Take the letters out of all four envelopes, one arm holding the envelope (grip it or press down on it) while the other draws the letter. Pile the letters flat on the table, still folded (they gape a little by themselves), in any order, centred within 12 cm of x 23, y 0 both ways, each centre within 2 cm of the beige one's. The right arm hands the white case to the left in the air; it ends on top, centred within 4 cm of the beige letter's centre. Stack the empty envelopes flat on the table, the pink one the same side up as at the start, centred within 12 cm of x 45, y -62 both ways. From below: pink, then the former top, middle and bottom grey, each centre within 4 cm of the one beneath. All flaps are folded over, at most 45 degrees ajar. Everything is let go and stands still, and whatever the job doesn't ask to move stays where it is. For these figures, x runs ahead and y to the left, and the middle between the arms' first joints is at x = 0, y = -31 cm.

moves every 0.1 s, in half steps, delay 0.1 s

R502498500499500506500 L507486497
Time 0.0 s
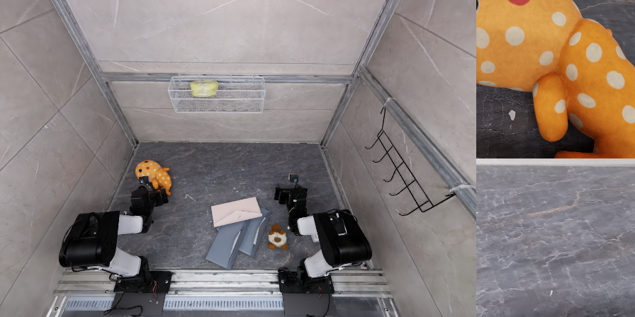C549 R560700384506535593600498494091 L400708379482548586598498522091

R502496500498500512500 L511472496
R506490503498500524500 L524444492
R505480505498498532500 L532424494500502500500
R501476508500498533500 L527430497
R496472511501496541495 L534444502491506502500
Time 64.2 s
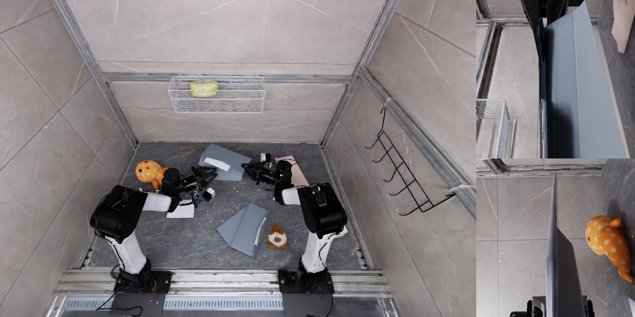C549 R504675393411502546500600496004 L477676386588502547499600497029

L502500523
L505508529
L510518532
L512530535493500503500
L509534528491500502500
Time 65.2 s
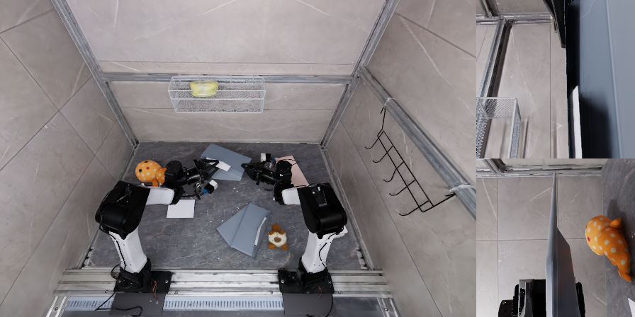C549 R504675393411502546501600497004 L479671393588499547501600501026

L499526504493500503491
L499522504
L499522504
L499522504
L499520504496500501491
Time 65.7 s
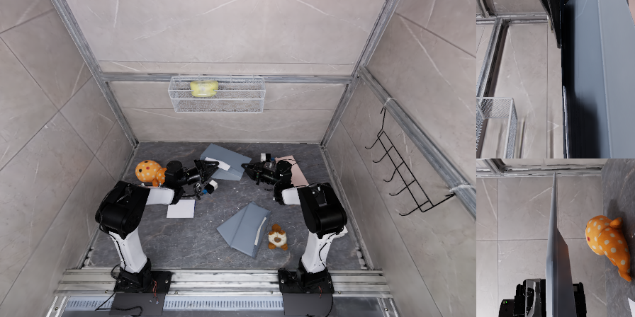C549 R504675393411502546501600497004 L479672393588500547500600499014

L499518504498500502491
L500510502
hold
hold
hold
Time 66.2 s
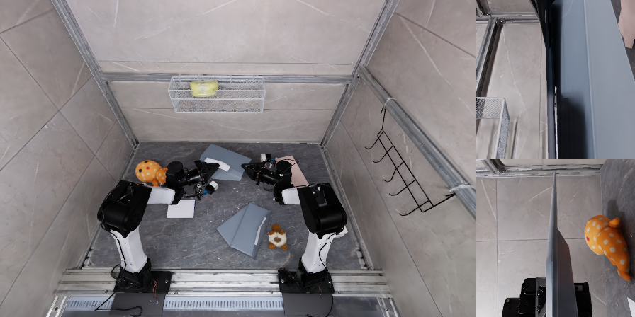C549 R504675393411502546501600496004 L479675393588502547500600498001

L500500500500500500496
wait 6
L496498491
L489498480
L476496453
L465494426
R502496502 L471492438
R501494504 L469488437
R501496504 L465488435498500502499
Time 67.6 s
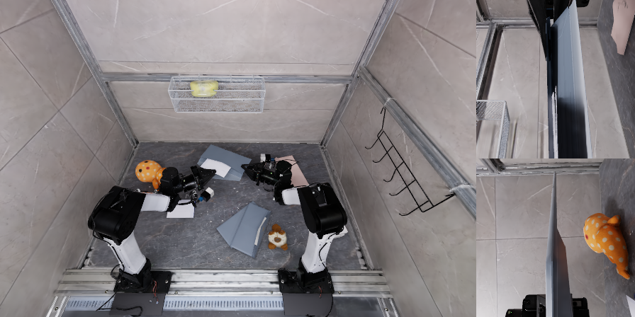C549 R504675392411503545501600496004 L476675385589502546499600497001

R500496502 L461488426
R500496502 L462486430495500503499
L470494442493500503499
L473506448491500504499
L478512455489500504499
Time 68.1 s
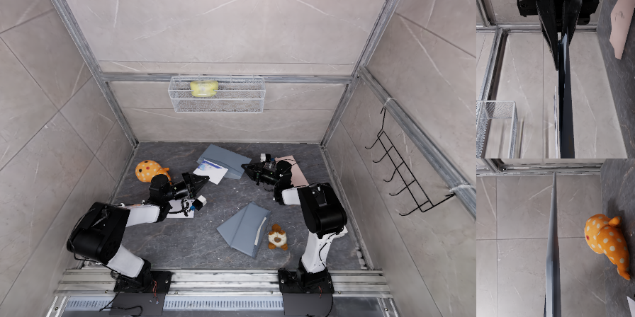C549 R504675393411502546501600496004 L469672372589503546498600496001

L481514460489500506499
L483512468491500504499
L485512471491500504499
L487516473491500502499
L487514471491500502499
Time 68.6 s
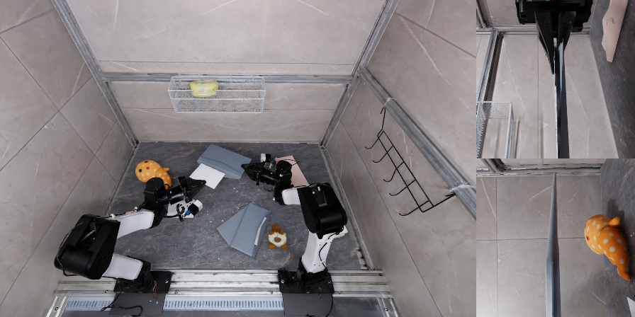C549 R504675393411502546501600496004 L467672368588506546497600493001

L487512471491500502499
L487508473493500503499
L489510480493500503499
L493512484493500503499
L494514487493500503499
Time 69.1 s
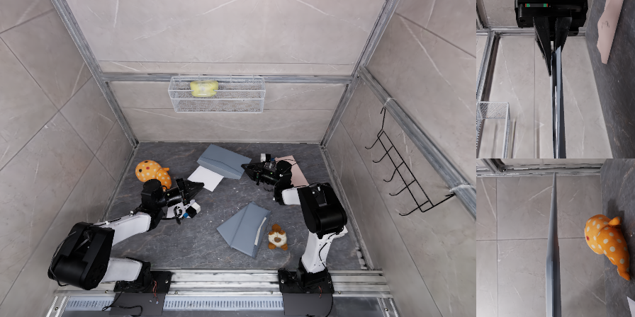C549 R504675393411502546501600496004 L466672366588508546496599491001

L494512487
L494508487
L494506489
L496506491
L497506495
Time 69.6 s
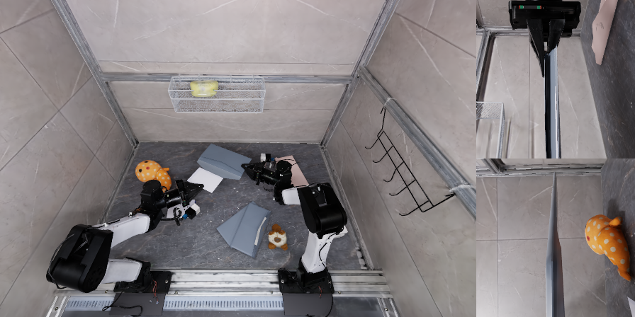C549 R504675393411502546501600496004 L465673364588510546495599489001

L499504496
hold
hold
hold
hold
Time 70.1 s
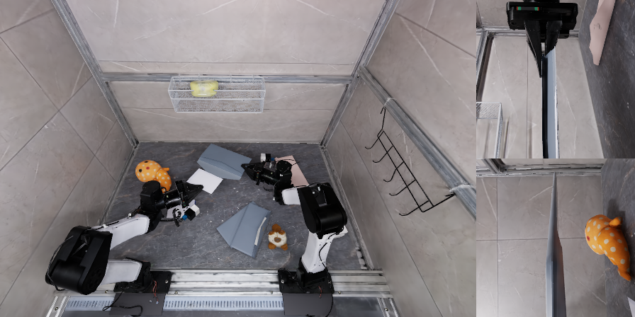C549 R504675393411502546501600496004 L465673364588510546495599489001

hold
L494506499498496500499
L489510496494494501499
L472522489483486503499
L458526486477478506499
L444540484468470508499
L440554483460468509499
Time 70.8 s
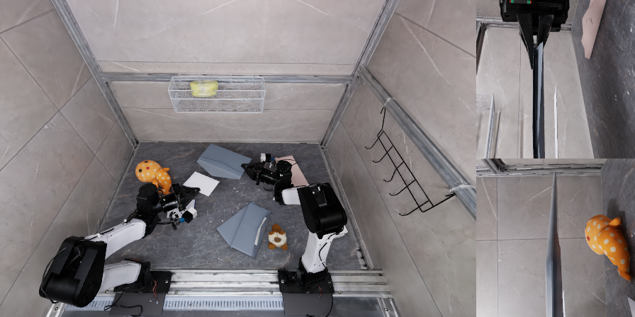C549 R504675393411502546501600496004 L459675361585514551494598482001

L436566482453466510499
L435572480450464509499
L433574476448464509499
L434574474448464509499
L436576472448466509499
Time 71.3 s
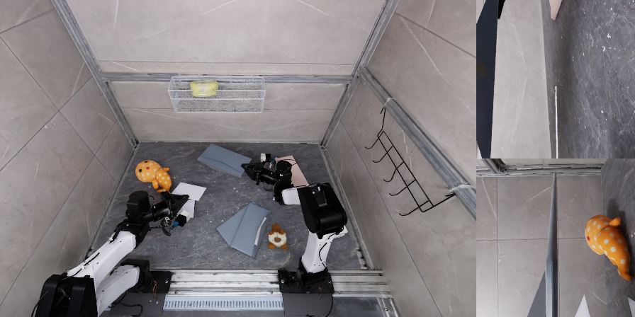C549 R504675393411502546501600496004 L447683357571531563495592460001

L439578468448466509499
L448582472454472508499
L460580476462478505499
L473568483473486505499
L486554489483490503499
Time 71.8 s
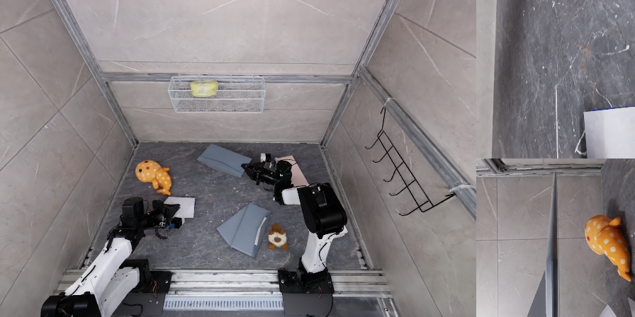C549 R504675393411502546501600496004 L438695352560549564500580440001

L492542499491494502499
L493536503
L495524507
L496514511
L496506511506498501499
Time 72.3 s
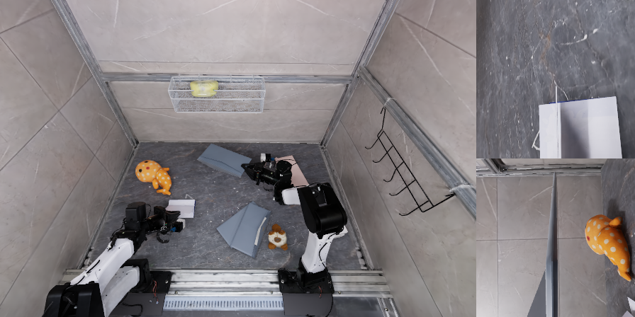C549 R504675393411502546501600496004 L437703350559553561500575434001

L496508511506498501499
L496508511
L496512509
L496506509
L499500508
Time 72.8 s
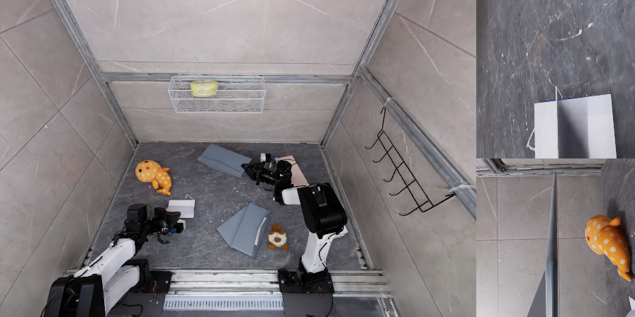C549 R504675393411502546501600496004 L437706351558553562500576435001

L499496508
L499494508
L499496506
L499496506
L499498504
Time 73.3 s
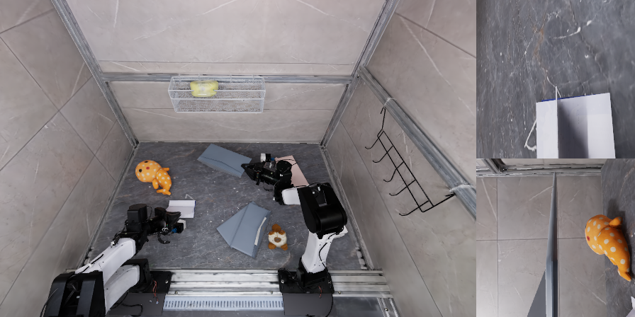C549 R504675393411502546501600496004 L437706351558552562501576436001

hold
hold
hold
hold
L500502500498498502515
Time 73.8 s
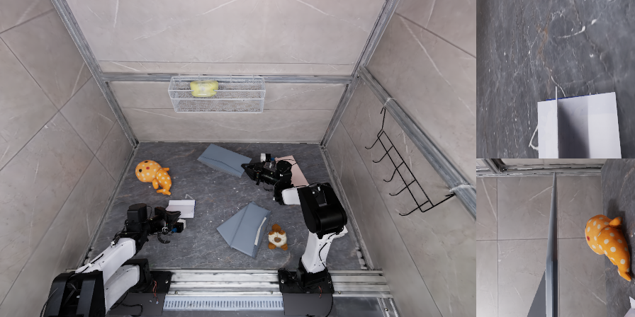C549 R504675393411502546501600496004 L437706352558552563500577436001

L500502500498500502515
L500500500498500500512
hold
hold
hold
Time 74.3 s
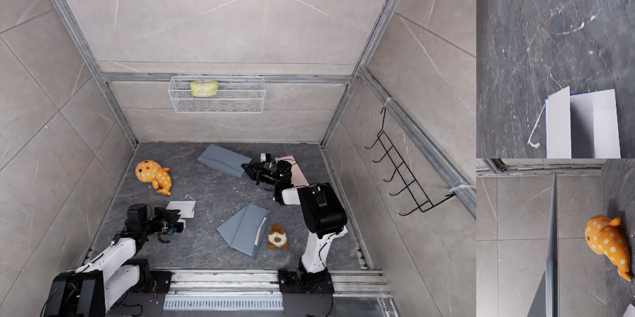C549 R504675393411502546501600496004 L436706352557552563500577436015

L502508502492500501500
L501516504484500499500
L500526510474500499507
L499532516465500500507
L499528516467500500507
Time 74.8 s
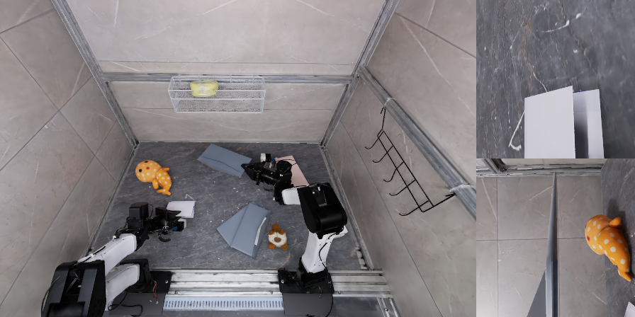C549 R504675393411502546501600496004 L436712352557560555501567426021

L500524512471500501500
L501512504484500501500
L502506500490500500500
L500500488
L502496480
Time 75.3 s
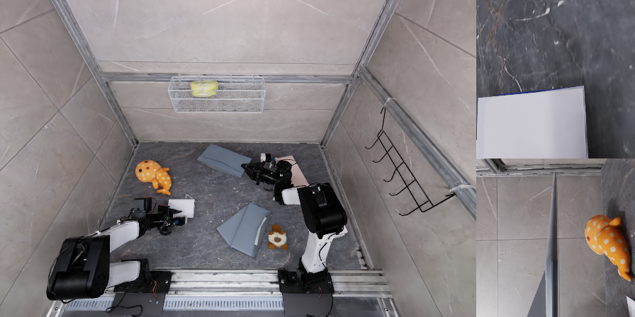C549 R504675393411502546501600496004 L436715353557567548501558418024

L500474465
L501460451
L506436456496502501500
L512422466490504500500
L537420497490514500494
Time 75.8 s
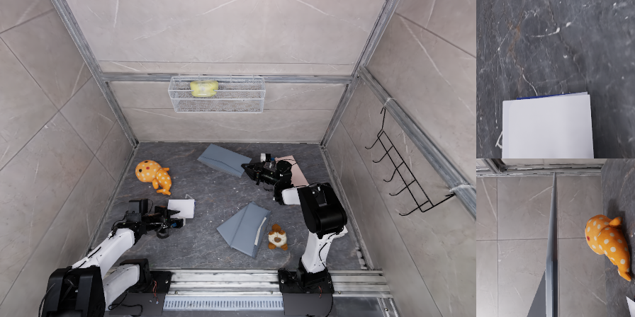C549 R504675393411502546501600496004 L437705349557564551500562421024

L560422519492524499494
L572448530492528499489
L571468535494526499492
L568474539498526500500
L549472531502518498500
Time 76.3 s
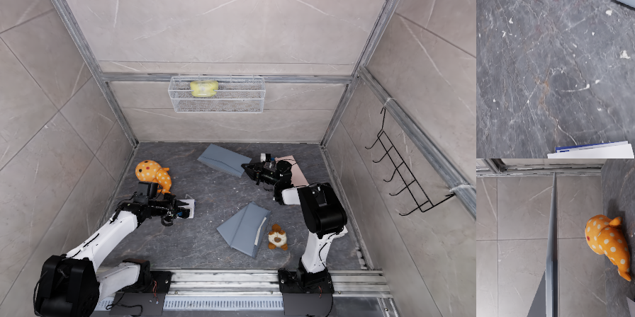C549 R504675393411502546501600496004 L449694354565566537486559421012

L550466540507520497495
L558464541507524497495
L573462548509530498500
L557468533507524495500
L555472534505522495500
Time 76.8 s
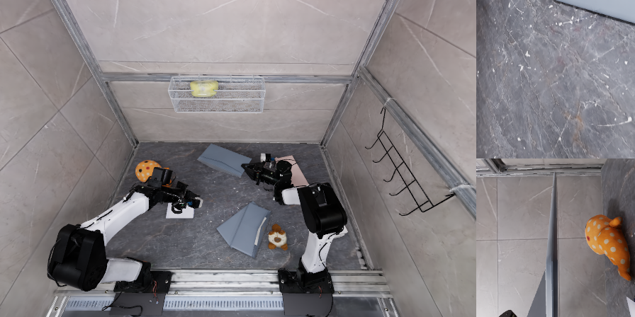C549 R504675393411502546501600497004 L461688363570566529473561425005

L556474541503522494500
L569470555503524494500
L550476536503520494500
L542474536501514496495
L539472542499510496495
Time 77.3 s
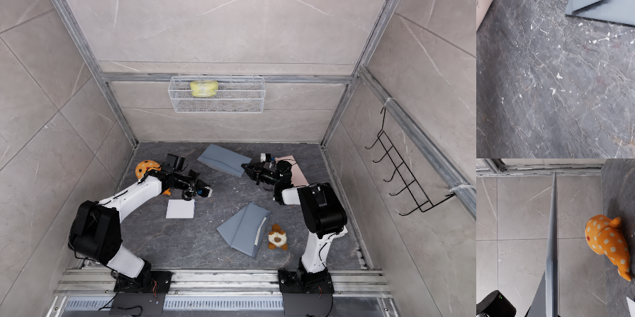C549 R504675393411502546501600497004 L470685373573565523467562429000

L543468553499508496500
L542446548499508496500
L535426541496506497500
L536424547496504497500
L538438550494504497500
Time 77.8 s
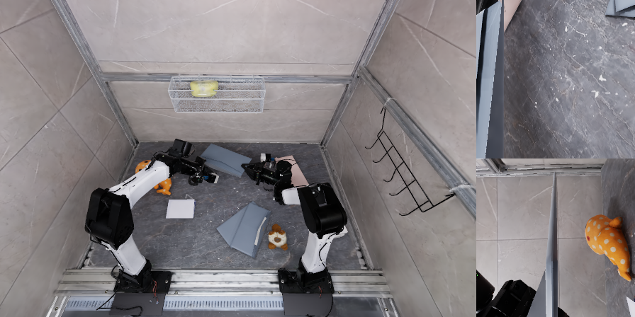C549 R504675393411502546501600497004 L478672386574563524466566433000

L526478527488504500500
L529510532486502501500
L533524541486502501500
L535518543490502498500
L530500538492502499500
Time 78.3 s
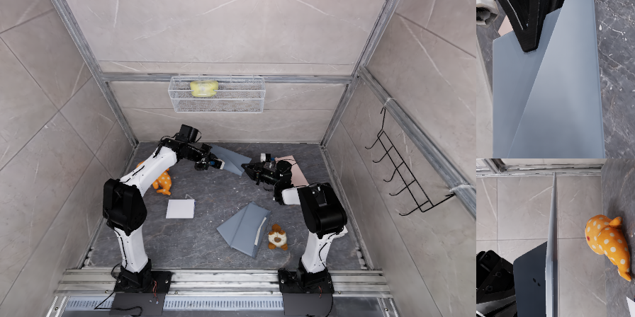C549 R504675393411502546501600497004 L484670397574564522465565432000

L523480529494500499500
L519438520
L513416505
L505426493492500501500
L501448486487500502500
